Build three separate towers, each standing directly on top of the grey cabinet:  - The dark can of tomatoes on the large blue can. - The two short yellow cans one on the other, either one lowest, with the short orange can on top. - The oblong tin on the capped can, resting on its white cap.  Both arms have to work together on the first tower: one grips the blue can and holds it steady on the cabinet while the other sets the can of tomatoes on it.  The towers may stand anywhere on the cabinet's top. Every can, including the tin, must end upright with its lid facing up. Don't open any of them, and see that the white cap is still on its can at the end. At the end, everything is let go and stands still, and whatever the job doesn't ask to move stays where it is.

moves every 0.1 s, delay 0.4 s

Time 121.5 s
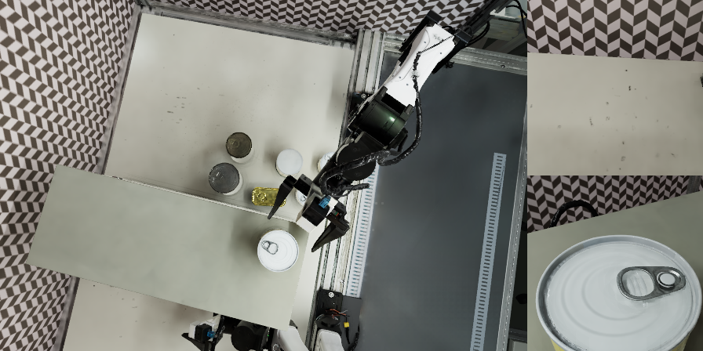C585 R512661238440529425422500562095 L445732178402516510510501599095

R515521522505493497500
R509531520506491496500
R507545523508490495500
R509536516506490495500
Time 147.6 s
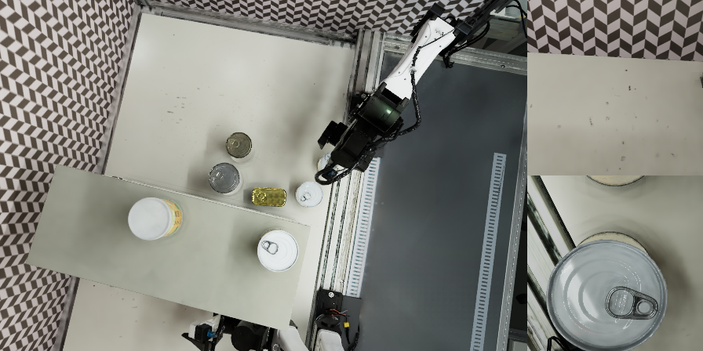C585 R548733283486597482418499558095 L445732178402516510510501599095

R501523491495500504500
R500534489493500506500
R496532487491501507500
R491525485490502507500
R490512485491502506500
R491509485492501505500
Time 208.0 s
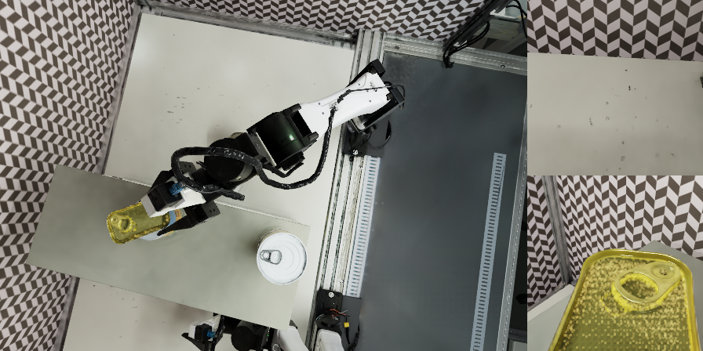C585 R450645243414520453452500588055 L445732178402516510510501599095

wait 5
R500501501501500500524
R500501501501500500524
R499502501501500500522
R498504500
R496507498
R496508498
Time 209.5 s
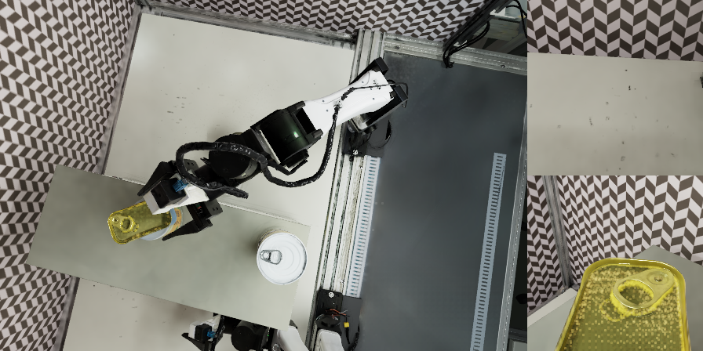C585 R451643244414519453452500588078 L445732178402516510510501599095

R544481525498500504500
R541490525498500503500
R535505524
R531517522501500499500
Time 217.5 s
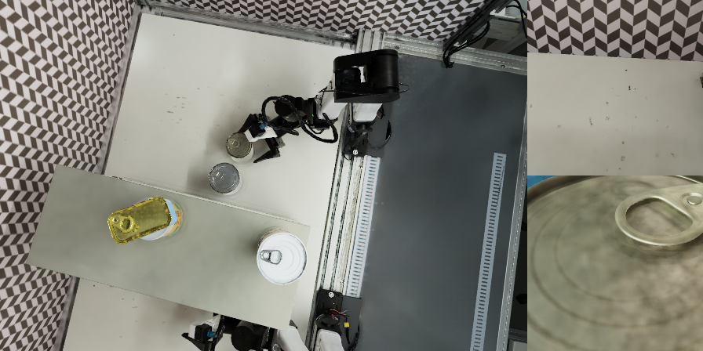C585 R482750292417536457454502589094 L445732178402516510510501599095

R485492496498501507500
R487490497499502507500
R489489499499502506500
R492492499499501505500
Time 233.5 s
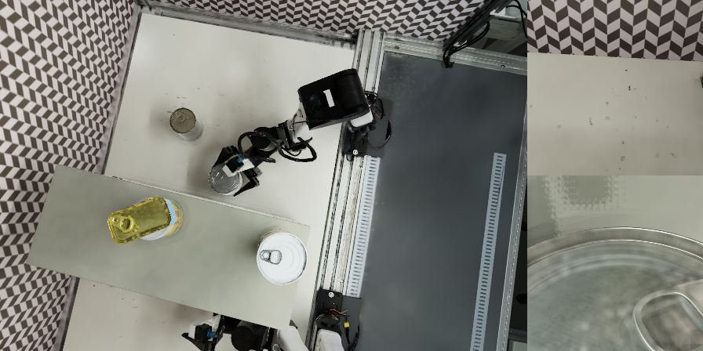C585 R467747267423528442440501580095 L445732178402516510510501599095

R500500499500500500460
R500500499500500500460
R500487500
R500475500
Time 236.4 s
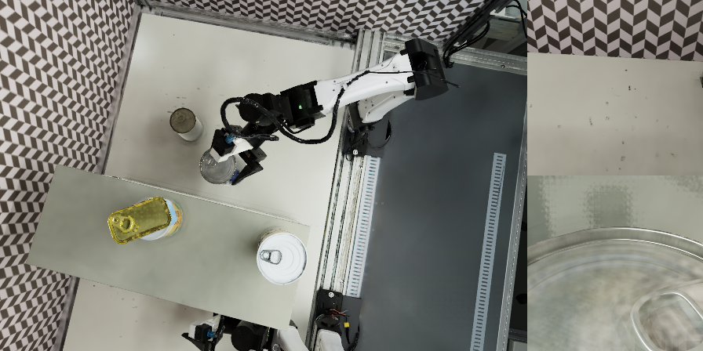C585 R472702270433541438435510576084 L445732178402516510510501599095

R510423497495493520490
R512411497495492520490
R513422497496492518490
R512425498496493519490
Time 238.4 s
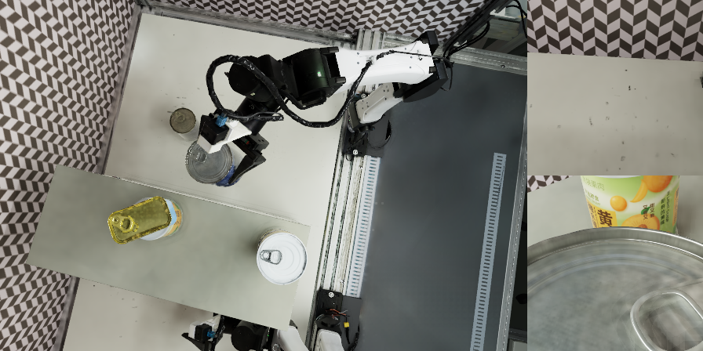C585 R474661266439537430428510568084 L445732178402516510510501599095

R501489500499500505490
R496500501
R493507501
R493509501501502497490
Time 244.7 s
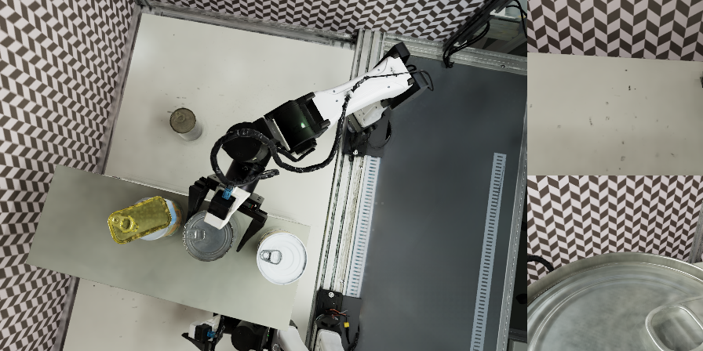C585 R475655234453521414412498547095 L445732178402516510510501599095

R507513521502499496500 L504482499500523500500
R513512529502499496500 L506480505500529500500
R520507539502499497500 L506483512499532499500
R525500542 L507485515499534498500
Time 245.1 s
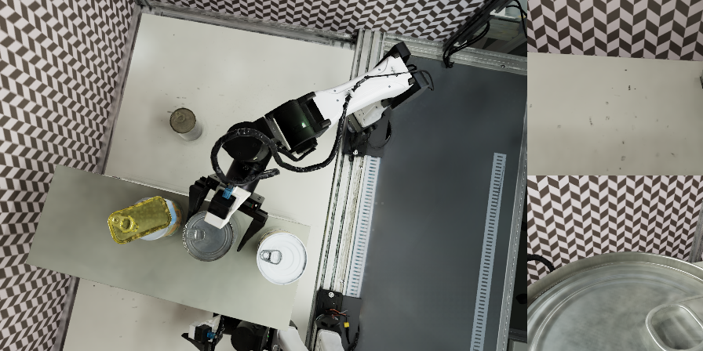C585 R475655234454522414412499547095 L445731176402516512513500599095

R521500531 L508492517499527498500
R516512530502500499500 L509490515499527498500
R511524531502503497500 L510488513499528498500
R507528525502503496500 L508488508500522499500
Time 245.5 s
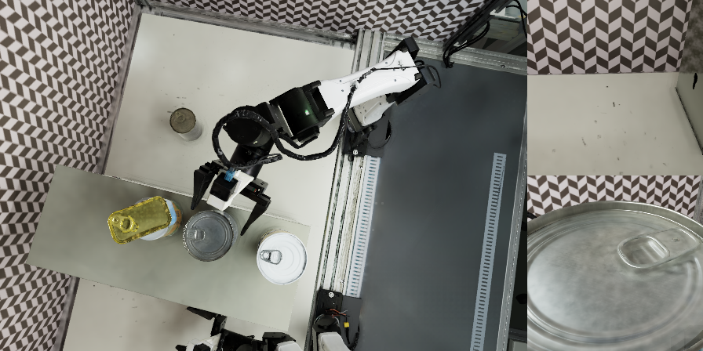C585 R478656245453523415412501548095 L445723173407514533534500594095

R500527527502506498500 L509485508500524500500
R497528526501508500500 L512487510500526499500
R497525521501507501500 L509488507500522499500
R493528523501509501500 L510489506501523499500
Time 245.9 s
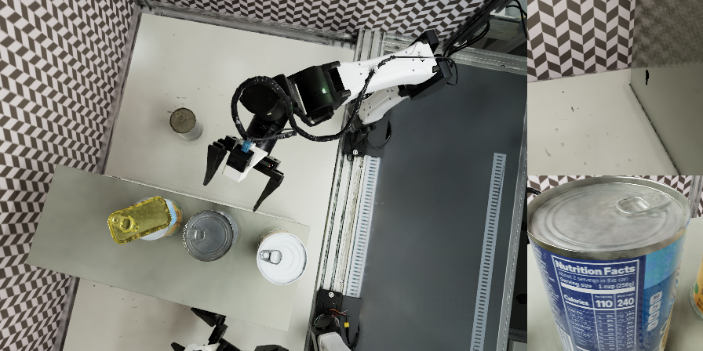C585 R482658254451524416414502550095 L446721174415515550551499586095

R488527524501511503500 L512493507501526496500
R489524521501511502500 L511496505501521496500
R487527523501513501500 L511493505502523496500
R485527524501514502500 L515494506502525495500
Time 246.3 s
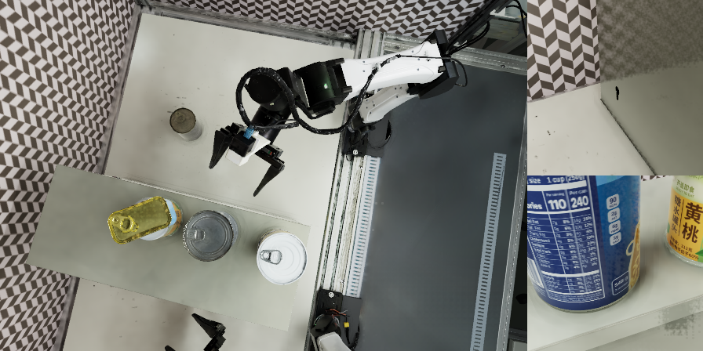C585 R482666260447526419417503556095 L446714175425513565566502575095

R488524522501512502500 L512495504503521494500
R486527524501513501500 L514491505504522494500
R485528525501515502500 L519491509506524493500
R488524522501513501500 L517492508506520492500
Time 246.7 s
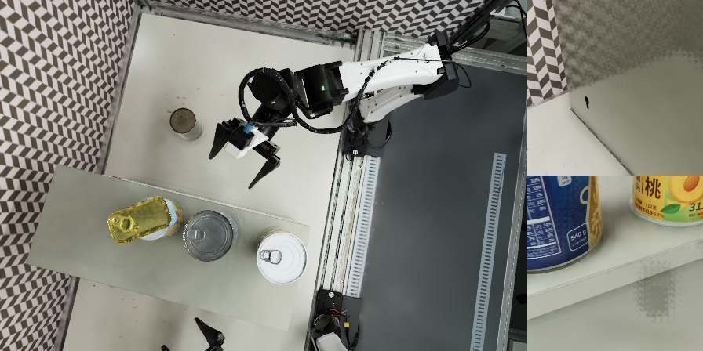C585 R480675266440526425422502563095 L447710175439514578579504561095

R488523522501513501500 L516482514507519492500
R487521523500513502500 L512468519508518492500
R487524524500513502500 L509457523509517493500
R487527524501513501500 L505449527509515493500
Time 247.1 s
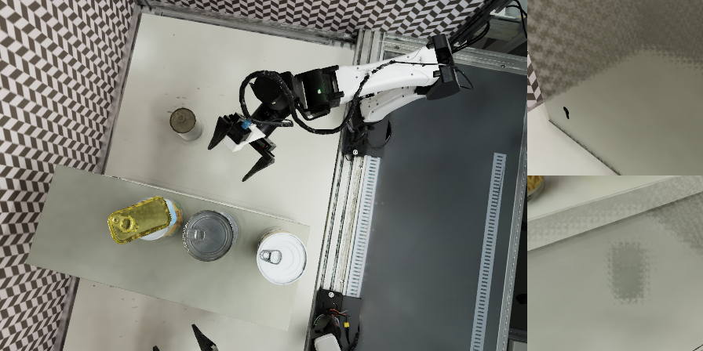C585 R477684271432528432430502571095 L445706174454517587589508546095

R487524523501513502500 L503447531510512491500
R487525524501513502500 L502448529510508490500
R489520520500511501500 L506465519510504488500
R488522520500511501500 L500467515510503487500
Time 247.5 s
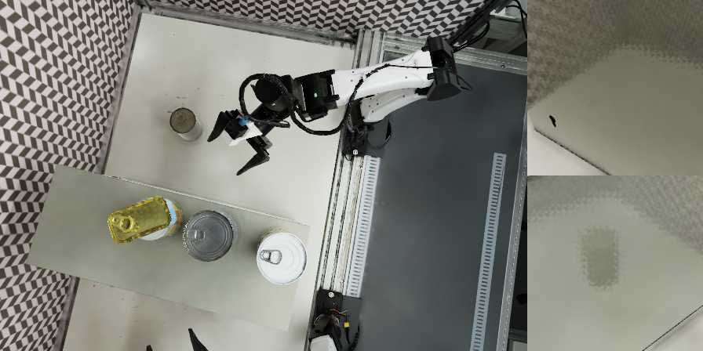C585 R474693277425529441439502579095 L442699176467520592594511531095

R487524520500512501500 L495466516510503487500
R486532523501513499500 L491461519510503488500
R489527520501511499500 L496470517510503488500
R489525520501511500500 L497468517509503488500
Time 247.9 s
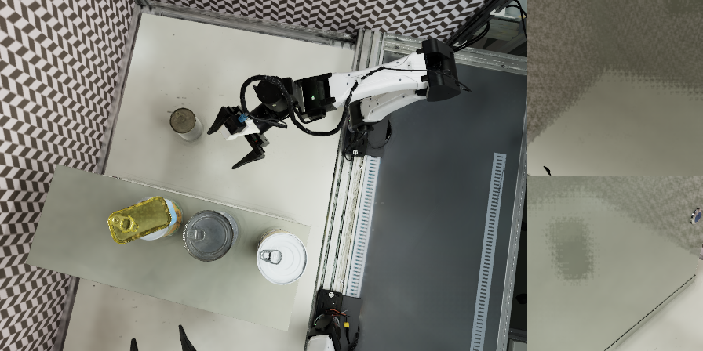C585 R471697281419527448446501584095 L440686183474520595596512524095

R489525521501511500500 L494467517509503488500
R488531523501513500500 L493462520509504488500
R490526520500511499500 L498472517509504488500
R490526521500511500500 L509474521508506489500
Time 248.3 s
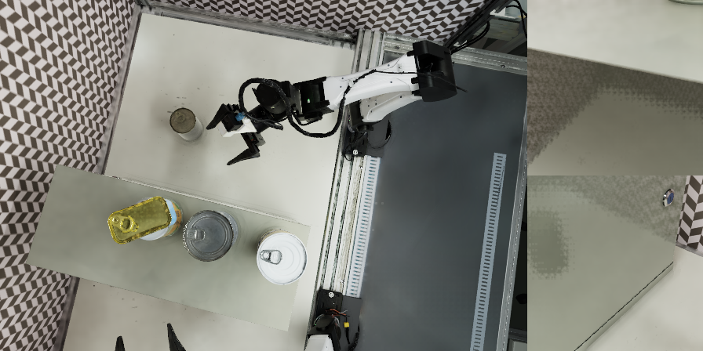C585 R469704285415528455453501588095 L437676188476519595597511522095

R489524523500512501500 L518478524508507487500
R489529525501513500500 L523474529508508488500
R489533525501514499500 L532475532507509488500
R489531526501514500500 L538475530506509490500
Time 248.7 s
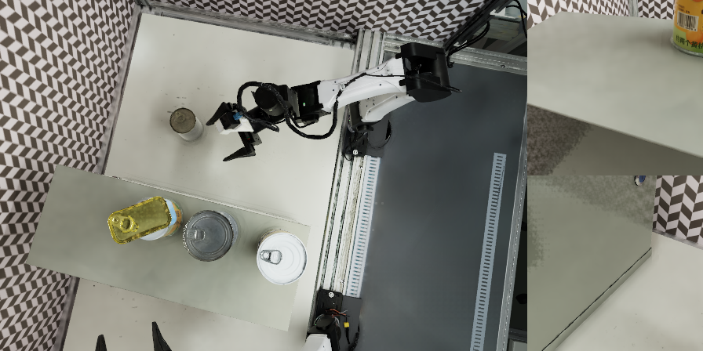C585 R466711289412529462461501592095 L433666192478517596597510520095

R489530526500514501500 L545470528505508493500
R493521522500511501500 L540473519505506494500
R493520521500511502500 L543477517504506495500
R493520522501512502500 L542483516503506495500
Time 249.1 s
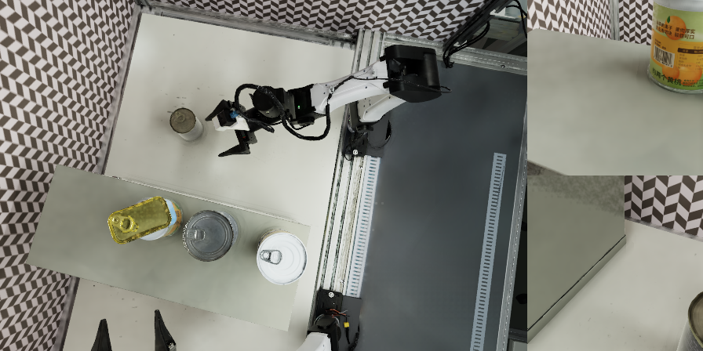C585 R463719294410530470469501595095 L437662200485517597599505515095

R491527525501513501500 L546488519502507494500
R495524522501511500500 L538490516501506495500
R496520521500511500500 L538488515501506496500
R496516519500510501500 L536491512500505495500
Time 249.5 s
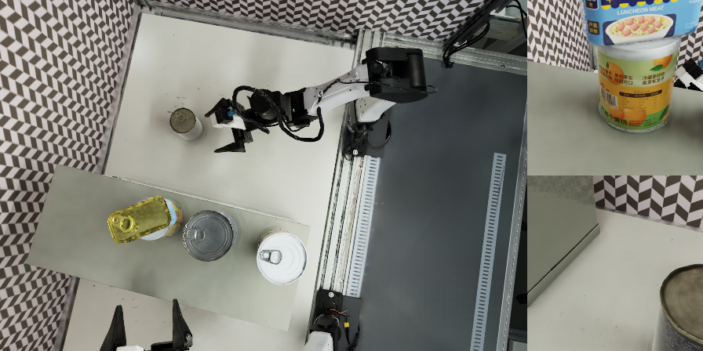C585 R460726298407530479478501598095 L448655207490516598599504509095

R496518519500510501500 L537495512499505494500
R498519518501509500500 L536495512499505493500
R500515516501508500500 L529497508499503493500
R500512515501507500500 L524499506499502493500
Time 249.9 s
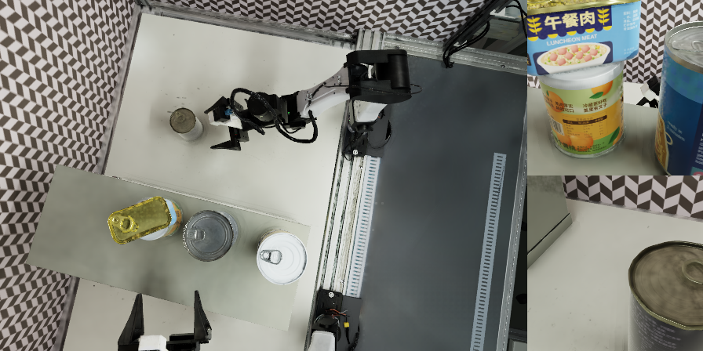C585 R458731302406531485485500599095 L457652212495516599600505504095

R500512514500506500500 L521500505499502493500
R501514514500506499500 L518499505499502494500
R501514513500506499500 L517498505499502495500
R502513513501506499500 L517499504499502494500
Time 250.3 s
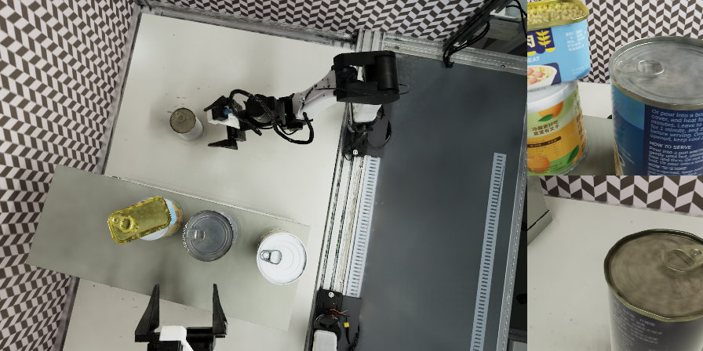C585 R457735304405530491490500600095 L465650215500517599600505500095

R501513512501506499500 L518499504500502494500
R502513512501505499500 L519499504500502494500
R502512511501505499500 L517499503500502495500
R502510510500504499500 L513498502500501496500
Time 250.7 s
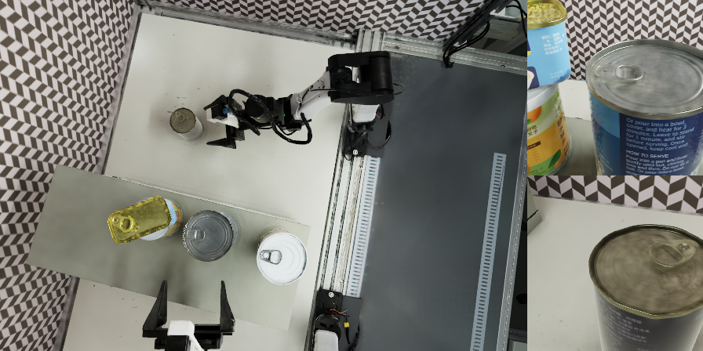C585 R456737306405530493493500600095 L468650217501518598600504498095

R503509510500504499500 L510499501500501496500
R503509509500504499500 L508500501500501495500
R503509509501504499500 L508500501500501495500
R503509509501503498500 L508500501500501495500
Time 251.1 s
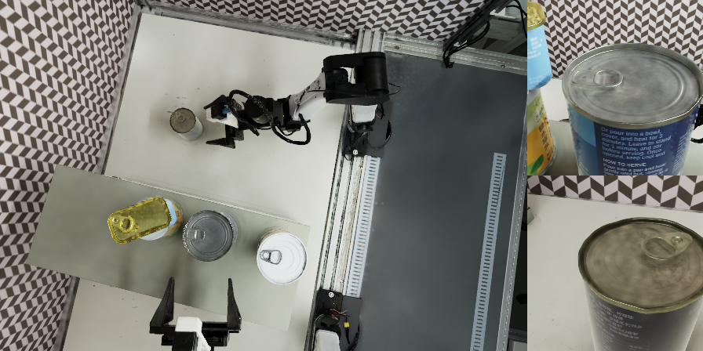C585 R455738307405530495495500600095 L471649218502518598600503497095

R504509508501503498500 L508500500500501496500
R503506505 L507500499500501496500
R502503502 L505500499
L503499500
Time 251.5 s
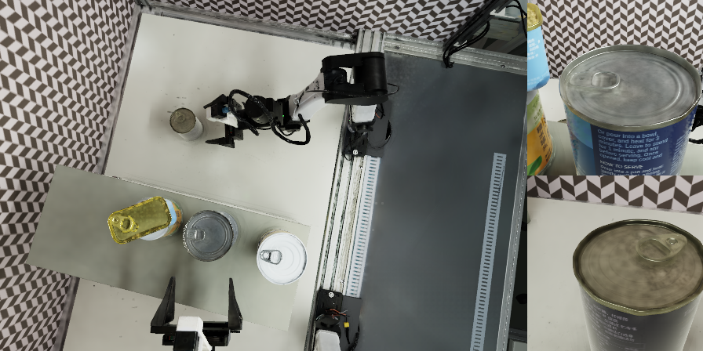C585 R455739308405530497497500600095 L472650218502518598600502497095

L501498500
L500497500
L500497500
L500498500
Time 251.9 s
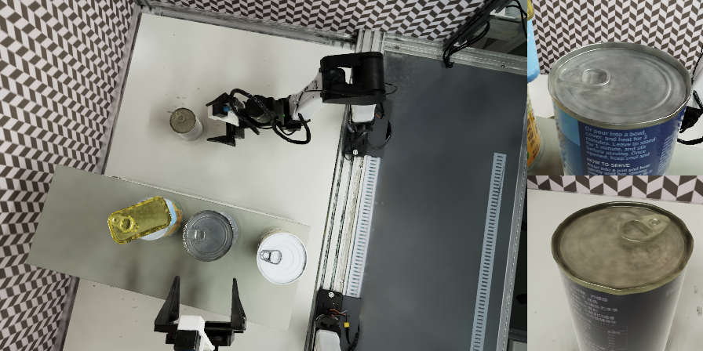C585 R456740309405531499499500600095 L473650218504519598600497497095

hold
hold
hold
R486504500500499504500 L498506511505500500500
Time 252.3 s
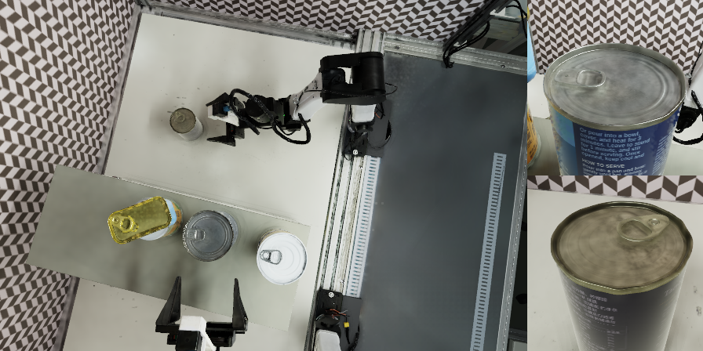C585 R456740309405531499499500600095 L474650218504519598600499497095

R473508501500499507500 L497511519508500500500
R468509500500499509500 L498509522509500501500
R466501501500500511500 L495494520510499506500
R469489499500499513500 L491490517510498508500
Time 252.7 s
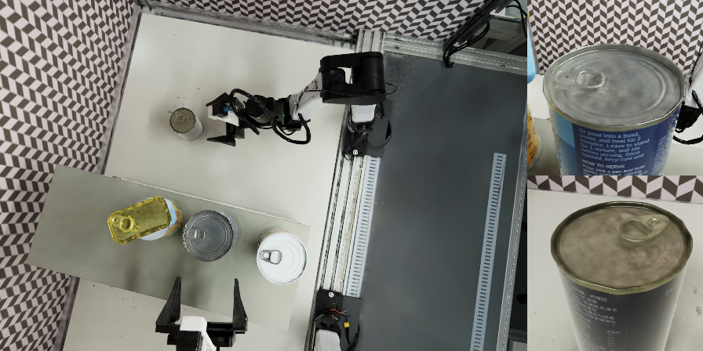C585 R456740309405531499499500600095 L473650219504518598600498497095

R471487499500499513500 L492493515509498506500
R476490499500499511500 L493494513508498505500
R481493499500499509500 L494492510506497505500
R484494499500499507500 L495491508505496505500
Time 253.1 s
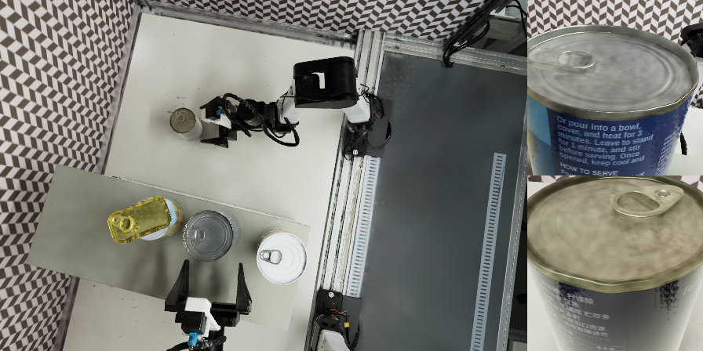C585 R449748310404529499499500600095 L475657225506512599600494495095

R485494499500499506500 L496492506505496505500
R486495500500499506500 L496495506504495504500
R486497499500499505500 L495497506504495503500
R486498499500499505500 L495497507504494503500
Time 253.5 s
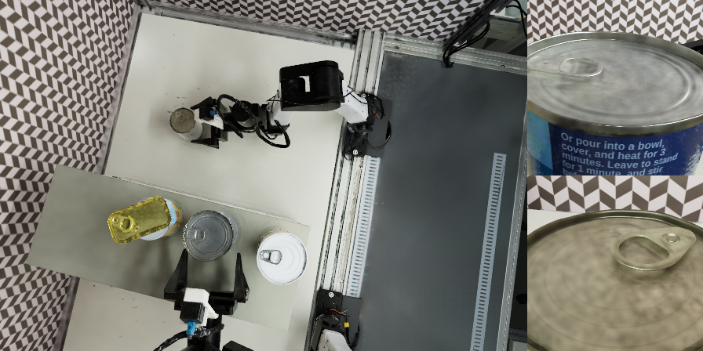C585 R442747309402520499499500600095 L474658229508505600600495492095

R488497499500499504500 L495497505504494503500
R491496499500499504500 L494495503503494503500
R494496499500499503500 L494493501502494504500
R494496499 L495493500502494504500
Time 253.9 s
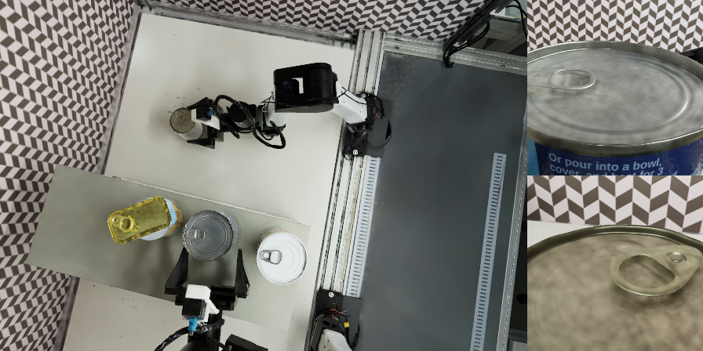C585 R440747309402517499499500600095 L475658231509503600600496491095

R495497499 L495494500502494503500
R495497500 L495494500502494503500
R496498500 L495496500501495502500
R497499500 L496498500500496501500
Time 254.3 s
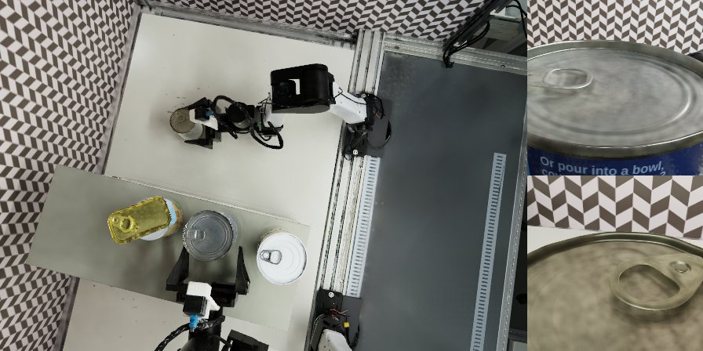C585 R438747309401515499499500600095 L475659232509501600599496491095

L497500500
hold
hold
hold
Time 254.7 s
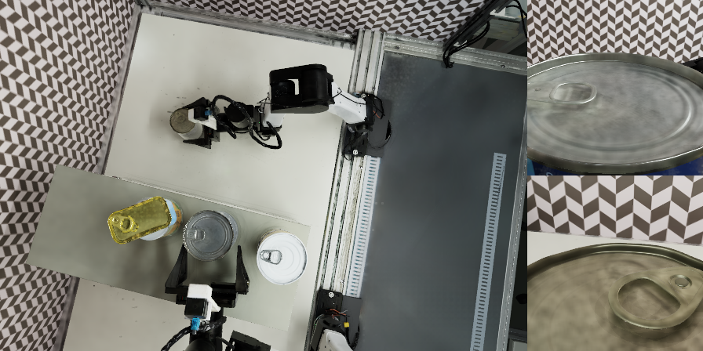C585 R437746309401514499499500600095 L474657232505500600600499495095

hold
hold
hold
hold
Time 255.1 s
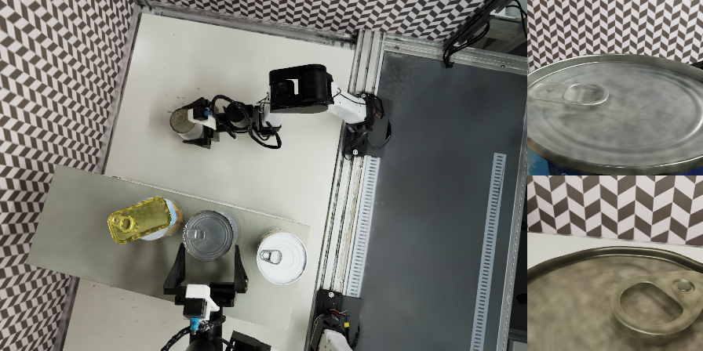C585 R437746309401514498498500600095 L473657232503500600600499497095

hold
hold
hold
R500500500500500500460 L501498500501501501460
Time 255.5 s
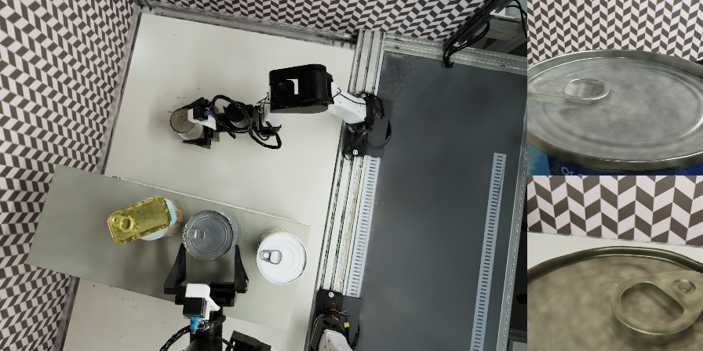C585 R437746309401514498498500600095 L473658232503501600600498497095

R500500500500500500460 L501498500501501501460
R500500500500500500460 L500499500501500501460
R500500499500500500460 L499499500501500500460
R500501499500500500460 L499499500501500500460
